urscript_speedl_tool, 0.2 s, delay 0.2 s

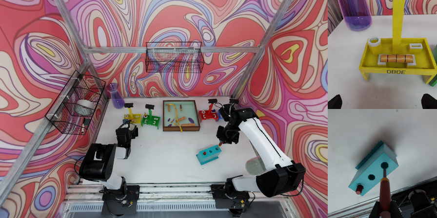R 317 689 336, 0 100 0, 90 1 -43, 13. L -261 812 502, -18 40 90, 98 8 16, 92. Camera 885, -1 77 64, 100 1 0

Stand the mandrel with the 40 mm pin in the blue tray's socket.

speedl(in_tool([-0.011, -0.107, -0.066, 0.62, 0.37, 0.11]), a=5) # right
rq_move(233) # right
speedl(in_tool([0.068, 0.068, -0.079, -0.30, -0.32, -0.17]), a=5) # left
rq_move(165) # left
